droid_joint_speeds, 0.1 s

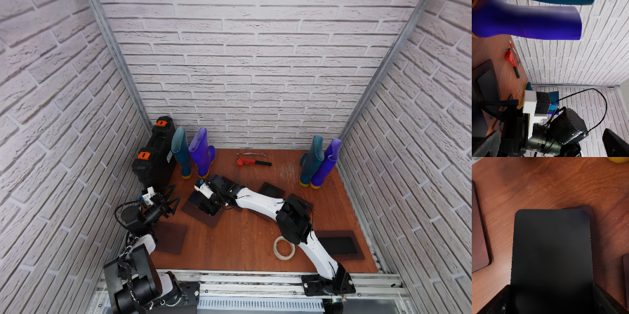R joints 51 137 113 -27 -11 2, 359 193 78, 23 61 -76, 82 -54 -18, 73. L joints 28 80 24 54 67 -89, 337 305 213, 77 -64 -1, 3 1 100, 93. Camera -78 74 936, 64 -4 -77, -6 -100 1

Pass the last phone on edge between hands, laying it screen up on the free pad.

[0.02, 0.08, 0.00, 0.01, 0.05, -0.11, 0.36, 0.00, 0.00, 0.00, 0.00, 0.00, 0.00, 0.00]
